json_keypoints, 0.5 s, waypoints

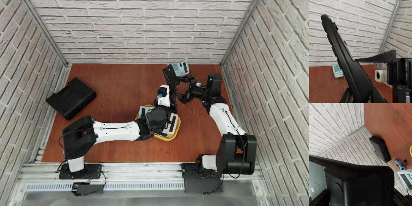R 357 -175 251, 48 84 -24, -54 6 -84, 81. L 301 -144 285, 92 -38 3, -38 -89 24, 25. Camera -122 -48 911, 50 -2 -86, -1 -100 2
{"right": {"points": [299.4, -276.1, 280.2, 383.8, -177.9, 293.6, 329.8, -171.7, 208.6]}, "left": {"points": [190.7, -98.1, 281.0, 293.0, -164.1, 290.1, 310.0, -124.1, 279.4]}}

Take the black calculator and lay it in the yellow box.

{"right": {"points": [299.8, -276.0, 279.8, 378.3, -176.9, 284.8, 335.5, -172.2, 216.8]}, "left": {"points": [195.8, -104.6, 265.1, 303.0, -159.4, 263.2, 310.4, -141.2, 259.8]}}
